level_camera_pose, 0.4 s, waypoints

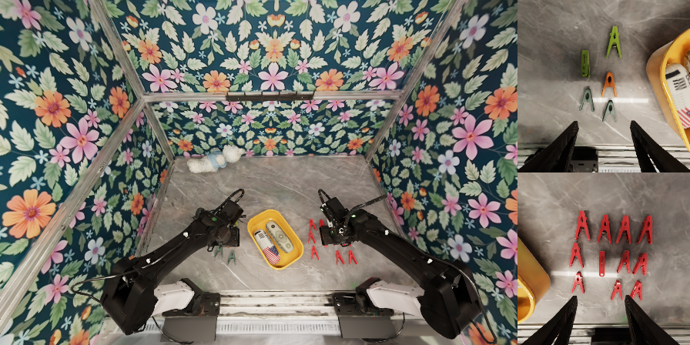R 276 803 321, 4 98 21, 100 -5 6, 63. L -137 800 312, -1 98 19, 100 0 1, 67. Camera 904, -1 77 63, 100 1 0
R569701330504598521600495506063 L466700328499598519600500501067

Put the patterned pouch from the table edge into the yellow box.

R574700329500598520600499504062 L466700328500598519600500501067
